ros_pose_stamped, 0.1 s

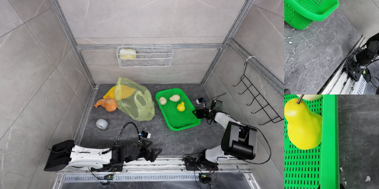R 351 -345 82, 60 32 -74, 25 -95 -21, 16. L 77 -1 144, 35 -87 -33, -63 -49 60, 93. Camera -123 76 883, 64 0 -77, -1 -100 0
right_pose: {position: {x: 0.3511, y: -0.3447, z: 0.0823}, orientation: {x: -0.928, y: -0.081, z: -0.335, w: 0.141}}
right_gripper: {position: 0.0160}
left_pose: {position: {x: 0.0771, y: -0.0012, z: 0.1436}, orientation: {x: 0.792, y: -0.198, z: 0.339, w: 0.467}}
left_gripper: {position: 0.0927}

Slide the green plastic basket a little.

right_pose: {position: {x: 0.3473, y: -0.3480, z: 0.0822}, orientation: {x: -0.931, y: -0.035, z: -0.341, w: 0.123}}
right_gripper: {position: 0.0110}
left_pose: {position: {x: 0.0771, y: -0.0011, z: 0.1439}, orientation: {x: 0.792, y: -0.198, z: 0.339, w: 0.467}}
left_gripper: {position: 0.0934}
